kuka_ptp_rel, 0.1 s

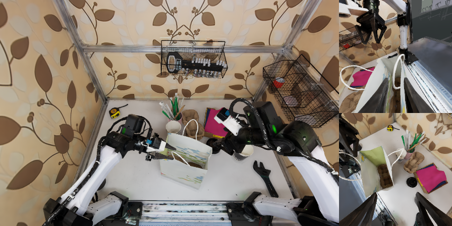R joints 36 71 102 -81 -9 -12, 197 -127 362, 42 51 -75, 78 -63 2, 77. L joints -24 65 63 -51 72 68, 149 65 316, -21 -95 -24, -93 27 -26, 29. Camera -120 68 893, 63 1 -77, 1 -100 0

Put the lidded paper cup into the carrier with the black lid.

R: PTP_REL {A1 -3.39, A2 -0.59, A3 -3.18, A4 1.19, A5 -0.10, A6 -0.39}
R: GRIP(78.0)
L: PTP_REL {A1 0.41, A2 0.47, A3 0.58, A4 -1.74, A5 0.37, A6 1.56}
L: GRIP(29.8)
